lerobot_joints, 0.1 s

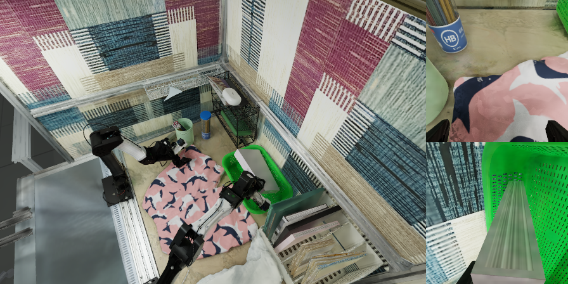R joints 22 133 117 -16 12 103, 618 -88 167, 84 13 -52, -53 3 -85, 39. L joints -2 88 24 36 -4 -1, 383 303 64, 87 4 -49, 4 -100 -1, 94. Camera 199 -425 1152, 27 54 -80, 90 -44 0
{"right_j1.pos": 21.7, "right_j2.pos": 132.9, "right_j3.pos": 116.7, "right_j4.pos": -15.7, "right_j5.pos": 11.9, "right_j6.pos": 103.5, "right_grip.pos": 42, "left_j1.pos": -1.8, "left_j2.pos": 88.3, "left_j3.pos": 23.7, "left_j4.pos": 36.0, "left_j5.pos": -3.5, "left_j6.pos": -1.1, "left_grip.pos": 100}

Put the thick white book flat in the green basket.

{"right_j1.pos": 21.1, "right_j2.pos": 135.7, "right_j3.pos": 115.3, "right_j4.pos": -14.7, "right_j5.pos": 11.1, "right_j6.pos": 103.4, "right_grip.pos": 30, "left_j1.pos": -1.8, "left_j2.pos": 88.3, "left_j3.pos": 23.7, "left_j4.pos": 36.0, "left_j5.pos": -3.5, "left_j6.pos": -1.1, "left_grip.pos": 100}
